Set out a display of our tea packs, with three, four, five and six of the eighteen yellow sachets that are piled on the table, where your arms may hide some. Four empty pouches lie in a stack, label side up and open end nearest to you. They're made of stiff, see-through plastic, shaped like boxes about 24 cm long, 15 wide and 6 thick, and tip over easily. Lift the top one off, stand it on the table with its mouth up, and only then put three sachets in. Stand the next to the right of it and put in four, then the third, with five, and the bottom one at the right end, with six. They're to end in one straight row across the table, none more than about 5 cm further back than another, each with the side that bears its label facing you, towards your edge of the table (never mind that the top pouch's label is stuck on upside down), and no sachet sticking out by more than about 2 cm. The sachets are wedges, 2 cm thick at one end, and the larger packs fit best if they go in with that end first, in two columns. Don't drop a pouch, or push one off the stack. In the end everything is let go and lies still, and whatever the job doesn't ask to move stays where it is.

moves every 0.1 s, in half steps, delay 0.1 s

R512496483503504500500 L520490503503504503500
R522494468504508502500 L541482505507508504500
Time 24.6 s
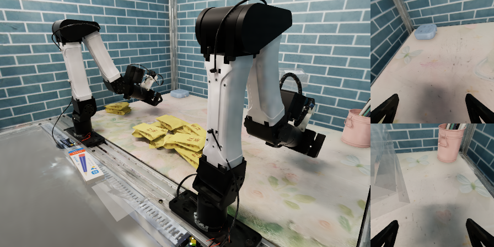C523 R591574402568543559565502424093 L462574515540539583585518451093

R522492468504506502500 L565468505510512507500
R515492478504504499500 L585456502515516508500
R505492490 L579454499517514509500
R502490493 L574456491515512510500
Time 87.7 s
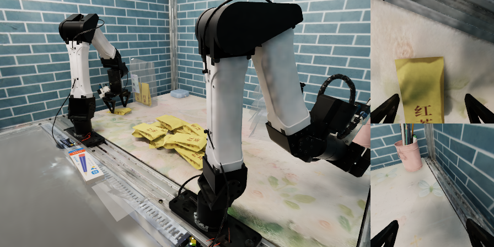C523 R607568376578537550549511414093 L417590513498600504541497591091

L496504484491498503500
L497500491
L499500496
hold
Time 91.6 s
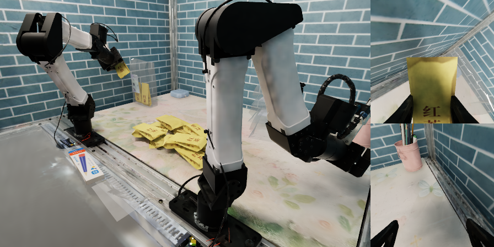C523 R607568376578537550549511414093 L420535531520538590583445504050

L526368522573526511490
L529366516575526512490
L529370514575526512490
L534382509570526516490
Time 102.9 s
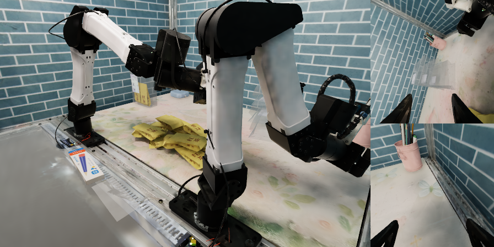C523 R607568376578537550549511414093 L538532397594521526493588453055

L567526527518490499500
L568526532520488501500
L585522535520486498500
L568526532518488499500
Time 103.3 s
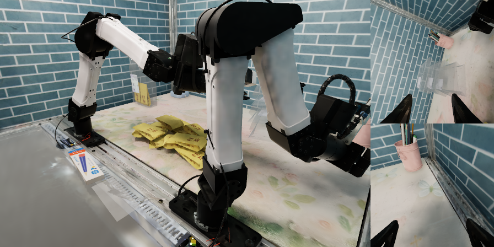C523 R607568376578537550549511414093 L547533401593518531496591459055

L563534537518490502500
L562536543521488502500
L575532550521488499500
L561534544517488500500
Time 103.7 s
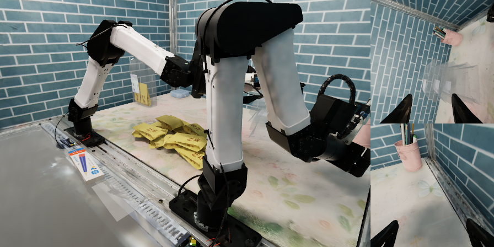C523 R607568376578537550549511414093 L558534406592514537499595468055

L557542548520488503500
L555542550521488505500
L565542557523486503500
L552544550518488505500
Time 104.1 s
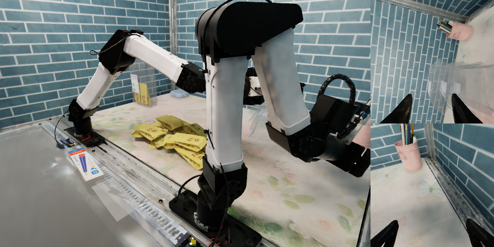C523 R607568376578537550549511414093 L567535414590509543501597477055

L547552547521488508500
L539554538521488508500
L540552531522490506500
L535554531520490506500
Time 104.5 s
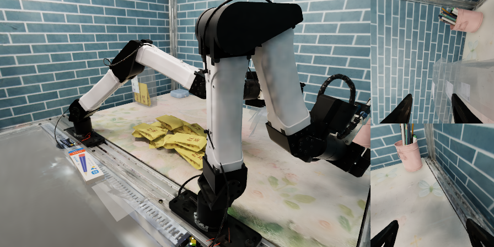C523 R607568376578537550549511414093 L575538421587505550501599488055

L527552529517490506500
L518546513514492506500
L513540499511494506500
L509540489508496506500
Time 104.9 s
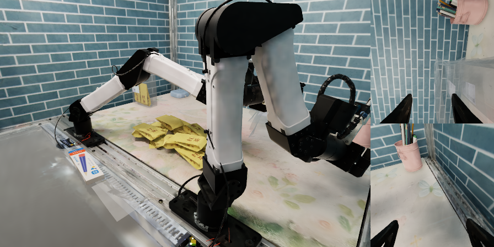C523 R607568376578537550549511414093 L578541424585503553500600495055

L506544486508498506500
L505550485508498509500
L505552479508498509500
L506552478507498507500
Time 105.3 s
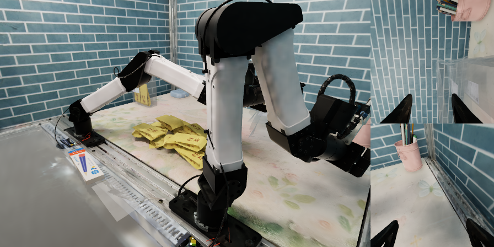C523 R607568376578537550549511414093 L578541424584502555499600499055

L505548482503500506500
L505546490
L504542493
L504542496
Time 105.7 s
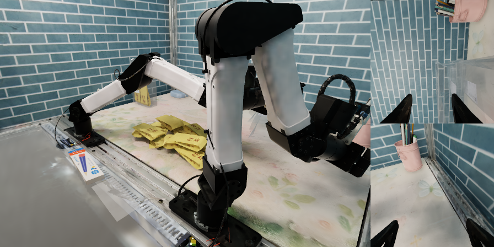C523 R607568376578537550549511414093 L578542422584501555498600501055

L504542496
L504538496
L502528496
L502512496
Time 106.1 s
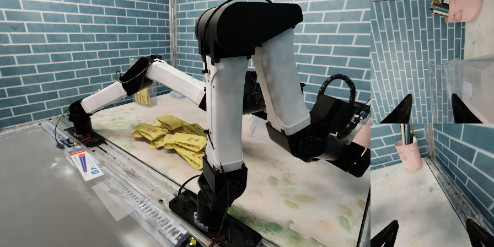C523 R607568376578537550549511414093 L579547422584503555495600502055

L500498497
L500494497
L499494499
L500494500
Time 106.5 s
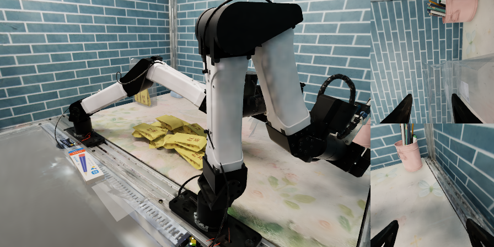C523 R607568376578537550549511414093 L579548422584503555495600501055

L500496500
L500496500
L500496500
hold
L500496500
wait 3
L509498521501498499500
L520498539500496497500
L520500539
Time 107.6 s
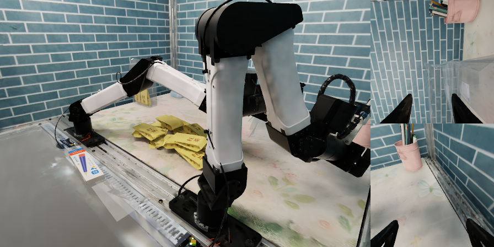C523 R607568376578537550549511414093 L579546422584502555497600500055

L521514546
L521526549504498507500
L523528545504500507500
L519528529503502509500
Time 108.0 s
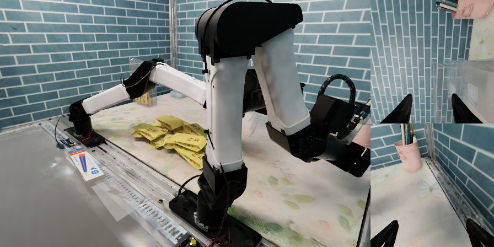C523 R607568376578537550549511414093 L582543428582499557502600499055

L516528523504502510500
L515524519504504510500
L516524520504504510500
L513526523504502510500
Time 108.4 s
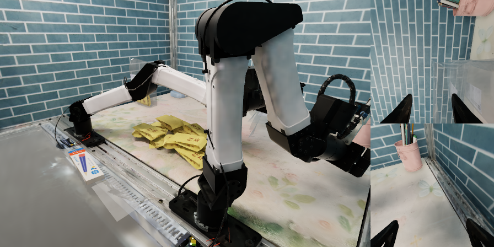C523 R607568376578537550549511414093 L583543430582499557502600499055

L515528527504502510500
L513530526504502510500
L515530522504502510500
L512528516504502510500
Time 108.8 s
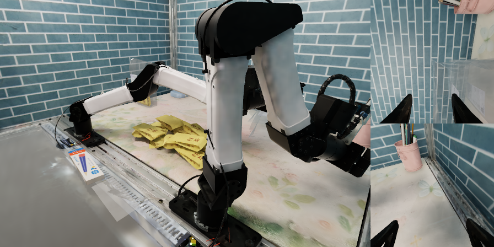C523 R607568376578537550549511414093 L584544433582499558502600499055

L510528510504502510500
L507528507504504510500
L505526509504504510500
L505526509504502510500
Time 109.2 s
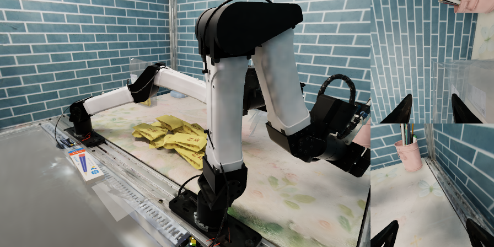C523 R607568376578537550549511414093 L585544434582499557502600499055

L505526509504502510500
L504524507503500509500
L503520503501500507500
L500516500
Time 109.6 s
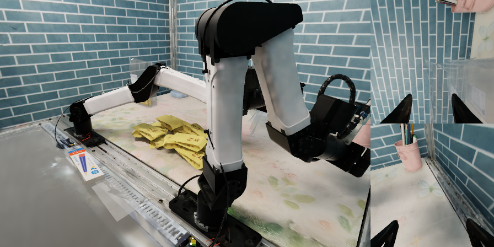C523 R607568376578537550549511414093 L586545435582501557499600500055

L500506497
hold
L499496499
L499496499
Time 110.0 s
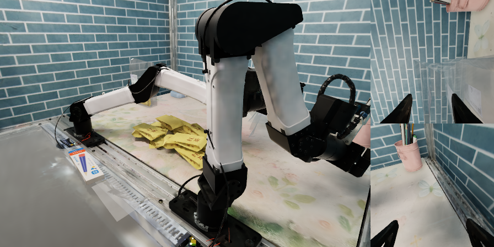C523 R607568376578537550549511414093 L586548435582503557496600500055

L499496499
L499496499
L499496499
L499496499
L499496499
L499496499
L500496500
L500496500
L500494500
L500494500500500497460
L500496500500500497460
L500496500500500497464
L500506500501500504484
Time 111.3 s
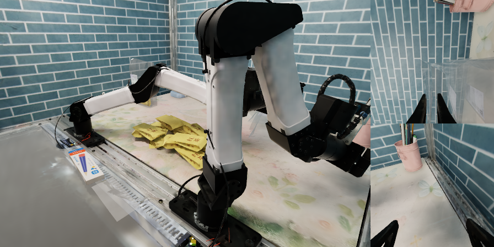C523 R607568376578537550549511414093 L586545435582499557502600499005

L500516500503500509500
L500520500503500511500
L500520500504500513500
L500520500504500510500
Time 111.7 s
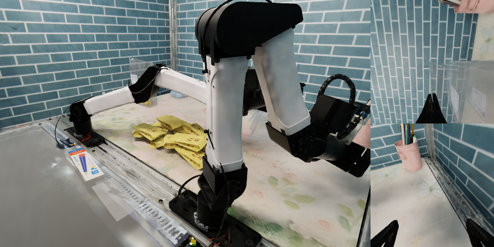C523 R607568376578537550549511414093 L586544435582499557503600499002

L500496500503500506499
L500472500503500500499
L493442507495496494500
L485416514486492488500
L470402526472486479500
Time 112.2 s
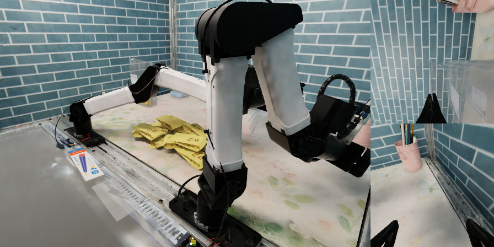C523 R607568376578537550549511414093 L586544435582502557498600499002

L455388537460478469500
L441384545452472463500
L435384551449470458500
L429388553448468450500
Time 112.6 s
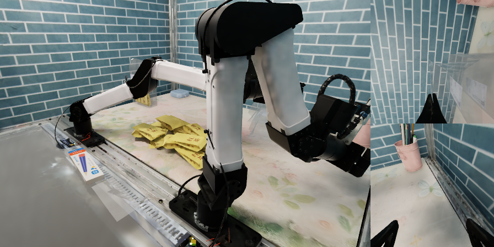C523 R607568376578537550549511414093 L581539438577509563501599486002

L426396556448466448500
L423406562449464446500
L420414561451462445500
L418422561452462443500
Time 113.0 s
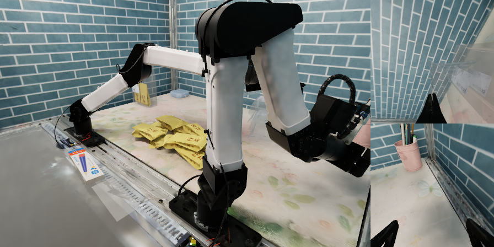C523 R607568376578537550549511414093 L571532444568514572515593468002

L415424561454462442500
L409424561454462442500
L408422562455462441500
L431424549466470447500
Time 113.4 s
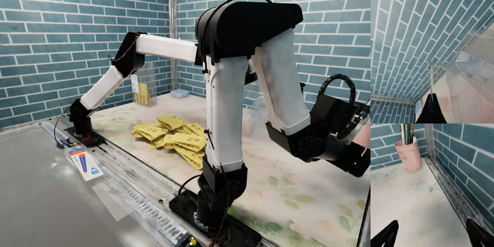C523 R607568376578537550549511414093 L559530452557520580533583455002

L429432548469470447500
L427440547468470448500
L437446541473474454500
L429436545472472450500
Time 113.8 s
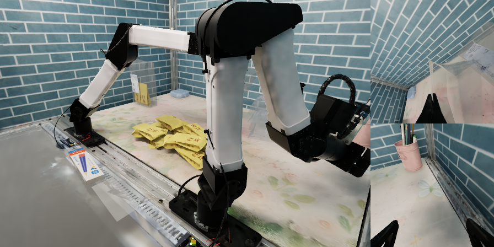C523 R607568376578537550549511414093 L549529458549526583548572450002

L422434549469470447500
L432438539473474451500
L429436542470474448500
L425440540468474448500
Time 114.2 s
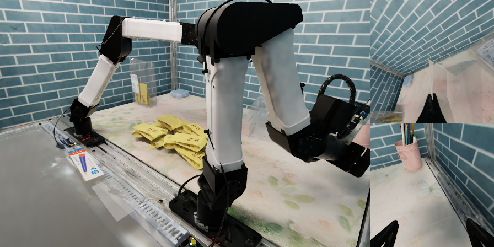C523 R607568376578537550549511414093 L538526464541531586564557449002

L440448532472480455500
L437442532469480452499
L431444529463478449499
L423444529459476448499
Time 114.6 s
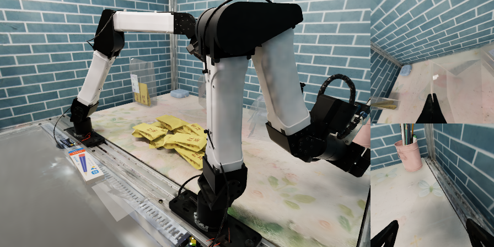C523 R607568376578537550549511414093 L529524468537537585574544449002

L419440530456474445499
L419440527455474446499
L419446525455474449499
L422454522456472451499
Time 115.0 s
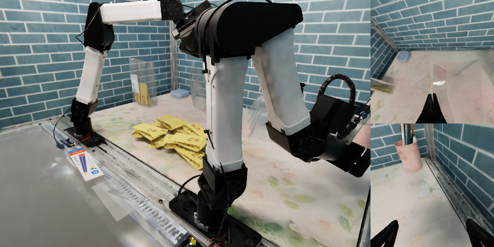C523 R607568376578537550549511414093 L516519472533548581585521453002

L423462520455472452499
L424468519456470453499
L427470519456468456499
L432474521460464458499
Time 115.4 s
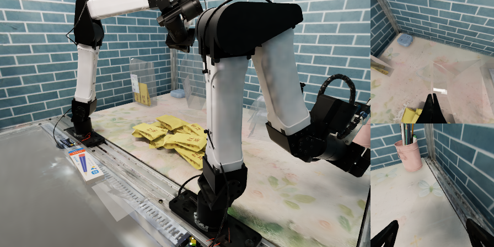C523 R607568376578537550549511414093 L503516476530559575593499464002

L434480524460462461500
L437486529463458464499
L440488532464456465499
L444492537470454468499
